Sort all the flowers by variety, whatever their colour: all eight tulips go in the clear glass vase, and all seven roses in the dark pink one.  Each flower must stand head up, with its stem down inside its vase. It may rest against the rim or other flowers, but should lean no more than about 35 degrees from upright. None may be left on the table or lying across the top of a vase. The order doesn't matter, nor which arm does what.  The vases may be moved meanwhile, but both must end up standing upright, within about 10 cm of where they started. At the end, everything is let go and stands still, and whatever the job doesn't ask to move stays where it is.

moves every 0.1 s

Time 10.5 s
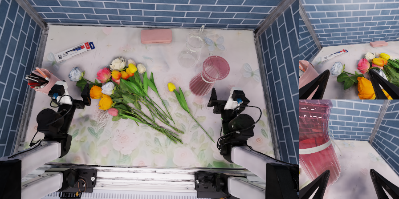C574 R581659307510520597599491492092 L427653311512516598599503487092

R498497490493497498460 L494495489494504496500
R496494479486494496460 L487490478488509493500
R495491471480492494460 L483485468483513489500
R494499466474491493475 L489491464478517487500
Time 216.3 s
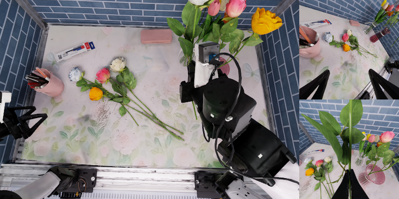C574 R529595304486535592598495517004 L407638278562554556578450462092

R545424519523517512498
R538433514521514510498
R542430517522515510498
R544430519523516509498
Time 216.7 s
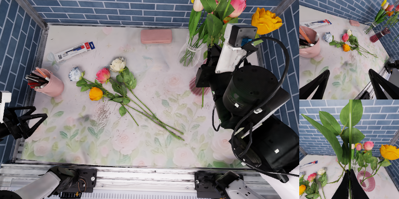C574 R541584310499523597600500501004 L407638278562554556578450462092

R535437514520513508498
R541434517521515508498
R537441517520513507498
R536444520519512507498
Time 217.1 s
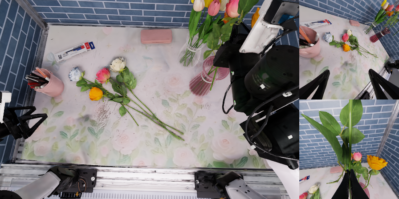C574 R553574318512512598599505487004 L407638278562554556578450462092

R533450517518511506498
R522454510516507505498
R515460507515505504498
R511463506514503504498
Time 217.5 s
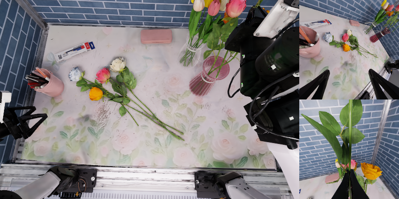C574 R560571325520507598597508479004 L407638278562554556578450462092

R510467506513503503498
R508468505512502503498
R507468502512501503498
R506466500512501503498
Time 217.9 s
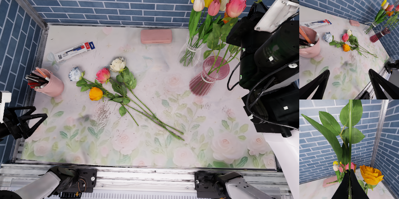C574 R562572329523505597597509477004 L407638278562554556578450462092

R505466500512501503498
R505467501511501503498
R505468501511501502498
R504467498511500502498
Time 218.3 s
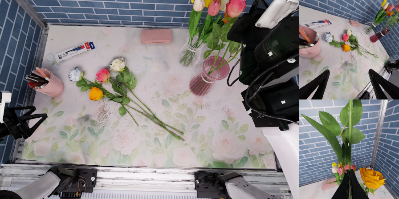C574 R563573331524504597596510475004 L407638278562554556578450462092

R503466495511500502498
R502466493510500502498
R501467493510500502498
R501468493510500502498
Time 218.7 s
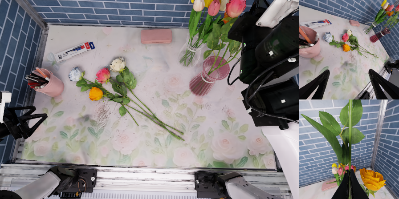C574 R564572331524503597596510476004 L407638278562554556578450462092

R501468493509500502498
R501471493508500502498
R501479494506500501498
R500491496503500500498
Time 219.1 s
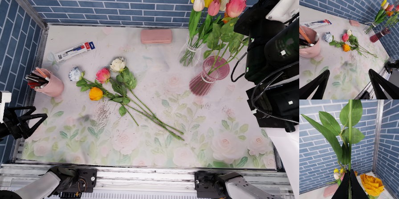C574 R564564330524496597596514476004 L407638278562554556578450462092

R500498497
R501500497
R501501497
R501501497
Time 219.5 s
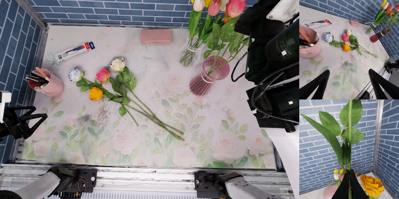C574 R564564330524495597596514477004 L407638278562554556578450462092

R501501498
R501502499
R500504500
R499505501
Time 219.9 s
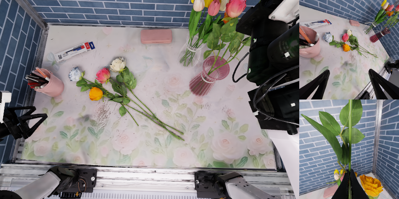C574 R564563329524495597596514477004 L407638278562554556578450462092

R499505501
R500504501
R500503501
R500502500
R499502500
R500502500
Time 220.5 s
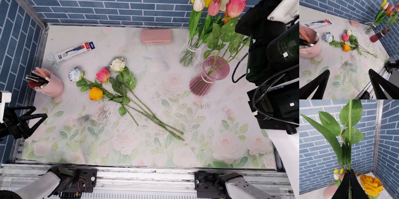C574 R564564330524495597596514477004 L407638278562554556578450462092

hold
hold
hold
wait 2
R500511500
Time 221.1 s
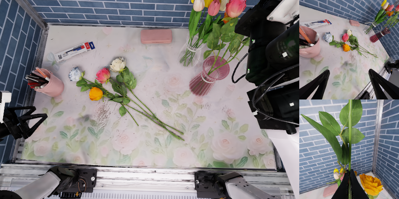C574 R564565330524496597596513476004 L407638278562554556578450462092

R500522500
R500533500
R499534499
R500523499505500502498
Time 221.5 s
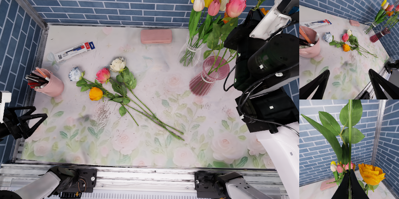C574 R564580329524502597597510476004 L407638278562554556578450462092

R500519497507500502498
R500517496508500503498
R500515495508499503498
R500517495508500503498
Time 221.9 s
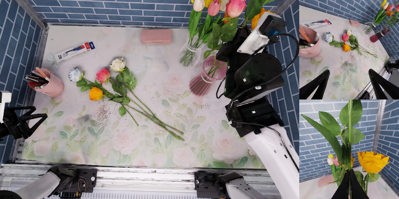C574 R564592328524502597597510476004 L407638278562554556578450462092

R500519495508500503498
R500516495508500503498
R500518494507500503498
R500519493508500503498
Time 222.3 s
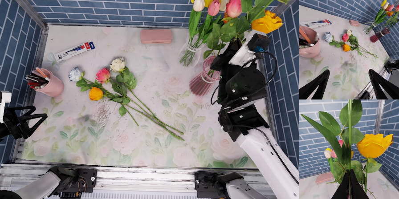C574 R565604326524502597597510476004 L407638278562554556578450462092

R499517493508500503498
R499519493507500503498
R498520493508500503498
R498518495507500503498
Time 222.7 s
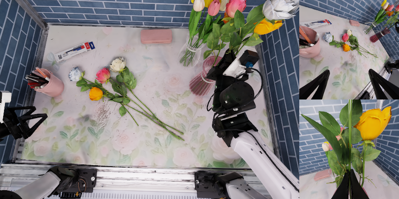C574 R565614323524500597597511476004 L407638278562554556578450462092

R497518496506500503498
R497516499505500503498
R497512499505500502498
R498510500504501502498
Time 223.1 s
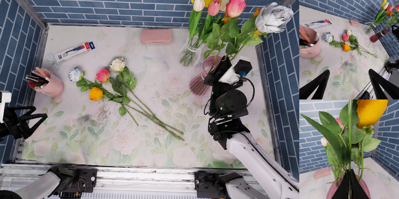C574 R565620322523498597597511477004 L407638278562554556578450462092

R498503501504501502526
R498500502503501502526
R498500502502501502518
R498502502
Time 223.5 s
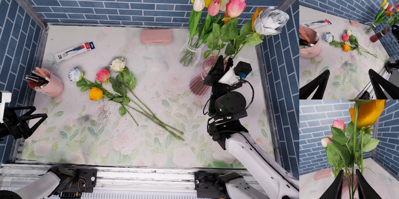C574 R565620322524496597597513477028 L407638278562554556578450462092

R498503502
R498503502
R495502488
R493499473
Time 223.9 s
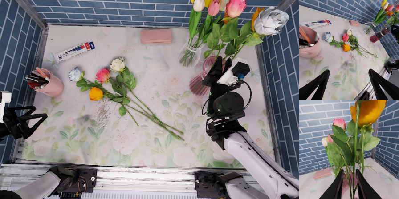C574 R563621320523497597597513477028 L407638278562554556578450462092

R492496459
R498490467
R495492470498499499500
R489500470493496495500
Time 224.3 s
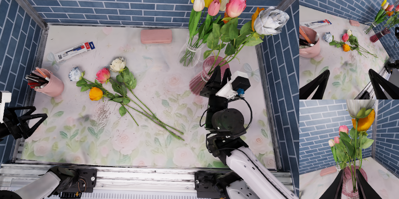C574 R559618310521494598597514480028 L407638278562554556578450462092

R484507468489494493500
R480509472486491491500
R478514478482489488500
R474518483479487485500
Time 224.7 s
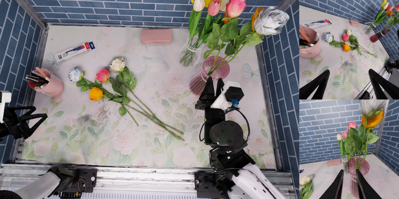C574 R552619301511504599599507489028 L407638278562554556578450462092

R471512486480485484500
R469508487481483485500
R469509486480482485500
R469510485480481485500
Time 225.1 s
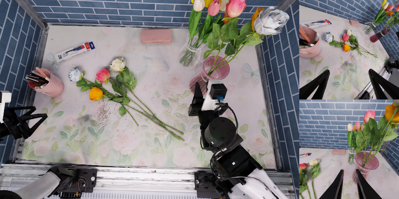C574 R543620298499519598600496502028 L407638278562554556578450462092

R469510485480481485500
R469513485480481485500
R469515484479481484500
R471515483479480485500
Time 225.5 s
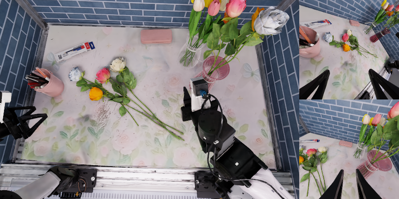C574 R532622295484539591596486523028 L407638278562554556578450462092

R472513483480480485500
R473513482480480486500
R473513481480480486500
R474512481480480486500
